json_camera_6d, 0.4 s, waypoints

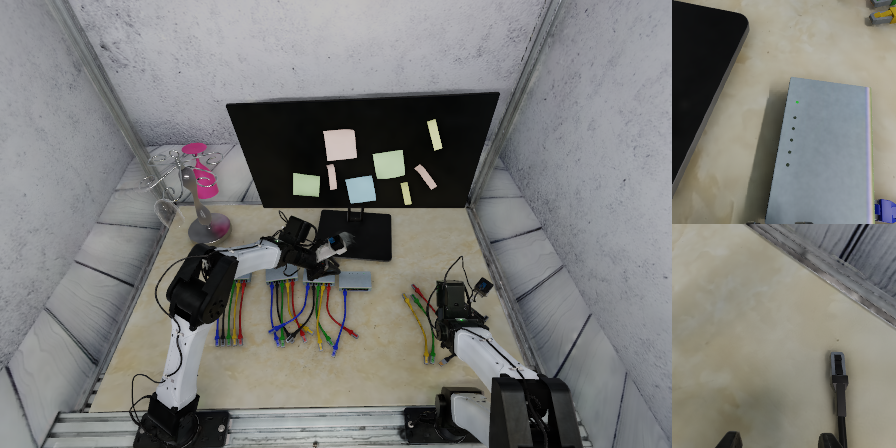R 352 237 869, 55 5 84, 68 55 -48, 34. L -1 135 983, 77 33 54, 15 72 -67, 14. Camera 877, -1 -67 -74
{"right": {"position": [0.352, 0.237, 0.869], "rotation": [0.486, -0.833, -0.264, 0.681, 0.550, -0.483], "gripper": 0.034}, "left": {"position": [-0.001, 0.135, 0.983], "rotation": [0.613, -0.605, -0.509, 0.155, 0.723, -0.673], "gripper": 0.014}}

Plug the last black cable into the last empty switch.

{"right": {"position": [0.374, 0.260, 0.874], "rotation": [0.504, -0.827, -0.249, 0.658, 0.554, -0.510], "gripper": 0.035}, "left": {"position": [-0.001, 0.136, 0.983], "rotation": [0.613, -0.605, -0.509, 0.155, 0.723, -0.673], "gripper": 0.014}}
